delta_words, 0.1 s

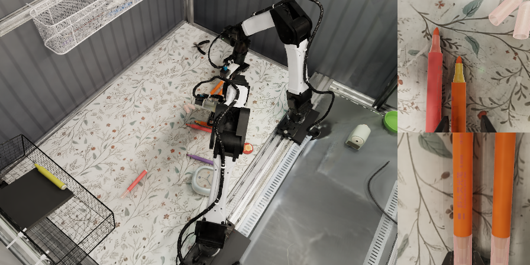R 148 979 916, -19 94 -28, -81 1 59, 14. L 51 966 684, -48 87 14, 31 1 95, 30. Camera 998, 0 84 55, 100 0 0

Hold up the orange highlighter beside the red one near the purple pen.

R down 4 tipaway 0 close 14 L right 2 down 14 away 1 tipaway 0 open 1
